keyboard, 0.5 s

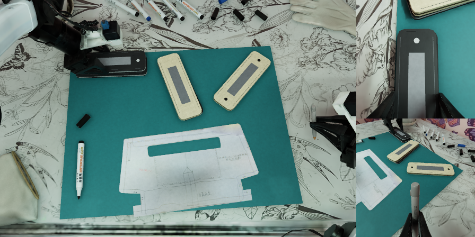R 279 604 244, -71 47 52, 59 -1 81, 8. L -177 681 440, 56 83 5, 5 2 -100, 55. Camera 712, 0 92 39, 100 0 0

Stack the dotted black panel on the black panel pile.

R> x8 L> x11
